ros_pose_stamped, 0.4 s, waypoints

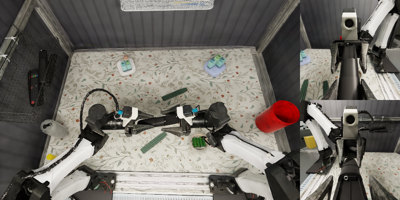R 208 -12 238, -4 100 3, 100 4 0, 57. L 204 41 243, 4 -100 -4, -100 -4 -1, 33. Camera -1 -3 868, 42 7 -90, 2 -100 -6
right_pose: {position: {x: 0.2082, y: -0.0120, z: 0.2378}, orientation: {x: -0.481, y: -0.503, z: -0.497, w: 0.518}}
right_gripper: {position: 0.0570}
left_pose: {position: {x: 0.2044, y: 0.0408, z: 0.2426}, orientation: {x: 0.516, y: -0.502, z: 0.502, w: 0.479}}
left_gripper: {position: 0.0327}

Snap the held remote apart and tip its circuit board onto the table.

right_pose: {position: {x: 0.2072, y: -0.0127, z: 0.2378}, orientation: {x: -0.481, y: -0.503, z: -0.497, w: 0.518}}
right_gripper: {position: 0.0000}
left_pose: {position: {x: 0.2045, y: 0.0410, z: 0.2420}, orientation: {x: 0.517, y: -0.502, z: 0.502, w: 0.478}}
left_gripper: {position: 0.0000}
